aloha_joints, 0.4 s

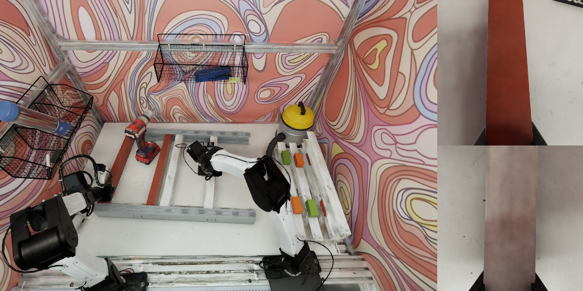R joints 38 125 93 -42 20 43, 412 -57 42, 43 -10 -90, -15 -99 4, 34. L joints 22 96 42 1 20 25, 374 394 35, 65 -10 -75, -16 -99 0, 30. Camera -118 -16 872, 63 -8 -77, -12 -99 1
[0.385, 1.678, 0.731, 0.023, 0.345, 0.430, 0.32, 0.670, 2.178, 1.629, -0.727, 0.352, 0.746, 0.37]

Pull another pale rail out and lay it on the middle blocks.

[0.390, 1.695, 0.715, -0.043, 0.289, 0.427, 0.00, 0.527, 2.023, 1.338, -0.676, 0.300, 0.611, 0.00]
